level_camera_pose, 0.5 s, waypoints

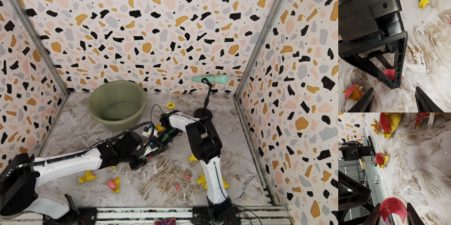R -69 797 411, -67 50 -54, 34 86 38, 36. L -92 769 389, 43 81 40, 43 21 -88, 58. Camera 876, 2 76 65, 100 -3 0
R483699353433550446534586538036 L477692347543581540543521412058

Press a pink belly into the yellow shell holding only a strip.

R483699353433551446534586538000 L480697351538582542546523414057
